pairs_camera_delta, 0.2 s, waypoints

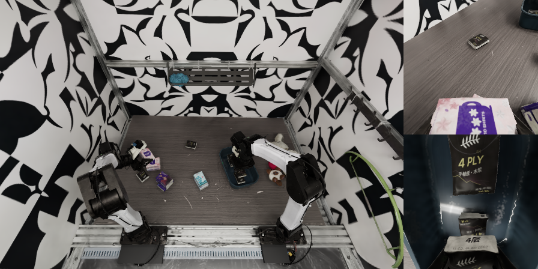R 200 179 907, -3 60 80, 97 -18 17, 38. L -285 109 890, 65 -13 75, 63 65 -43, 64. Camera 897, 1 -62 -78

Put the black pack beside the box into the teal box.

R: position x=+3 y=+26 z=+22 rotation rx=-2.5 ry=+0.7 rz=-1.3 grip=-6 | L: position x=+9 y=-8 z=+15 rotation rx=+12.6 ry=+9.8 rz=-5.3 grip=-5
